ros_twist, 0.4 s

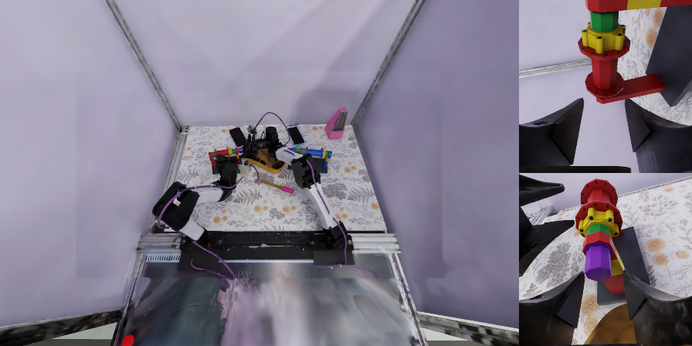R 459 131 101, -19 98 -2, 93 18 -32, 49. L 384 228 141, 94 18 -27, -27 -6 -96, 54. Camera -174 11 958, 51 2 -86, 1 -100 -2

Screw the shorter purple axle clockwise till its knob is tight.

right_twist: {linear: {x: -0.001, y: -0.001, z: 0.001}, angular: {x: 0.23, y: -1.20, z: 0.01}}
right_gripper: {position: 0.048}
left_twist: {linear: {x: 0.000, y: 0.000, z: 0.000}, angular: {x: 0.00, y: 0.00, z: 0.00}}
left_gripper: {position: 0.054}
